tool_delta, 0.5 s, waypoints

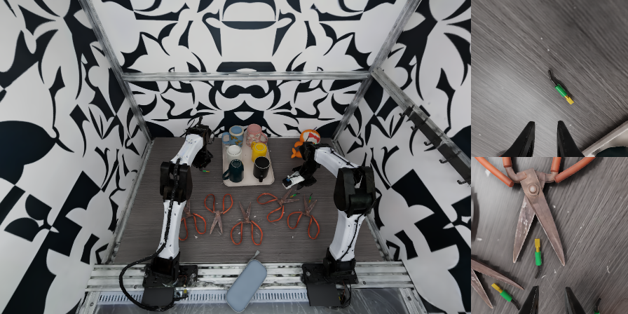R 310 841 498, -15 98 -9, -46 1 89, 26. L -163 833 601, -7 100 4, 73 3 68, 24. Camera 901, 1 78 63, 100 -1 0

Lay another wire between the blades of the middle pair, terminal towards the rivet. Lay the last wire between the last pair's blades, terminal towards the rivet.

R419559488499501514501 L507511497481497602501
